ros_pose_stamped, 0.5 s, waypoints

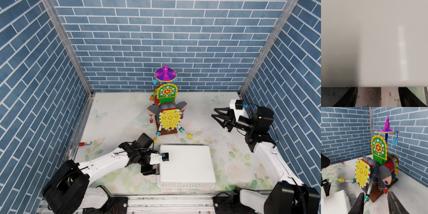R 325 -206 302, 50 86 -5, 86 -51 0, 34. L 160 65 66, -4 -57 -82, -100 2 3, 62. Camera -123 63 882, 64 -2 -77, -1 -100 1
right_pose: {position: {x: 0.3251, y: -0.2060, z: 0.3017}, orientation: {x: -0.630, y: -0.360, z: -0.597, w: 0.343}}
right_gripper: {position: 0.0343}
left_pose: {position: {x: 0.1602, y: 0.0648, z: 0.0662}, orientation: {x: 0.671, y: -0.677, z: 0.200, w: 0.226}}
left_gripper: {position: 0.0620}

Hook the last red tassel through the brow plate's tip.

right_pose: {position: {x: 0.3255, y: -0.2054, z: 0.3019}, orientation: {x: -0.630, y: -0.360, z: -0.596, w: 0.344}}
right_gripper: {position: 0.0345}
left_pose: {position: {x: 0.1695, y: -0.0253, z: 0.0662}, orientation: {x: 0.675, y: -0.673, z: 0.216, w: 0.211}}
left_gripper: {position: 0.0621}
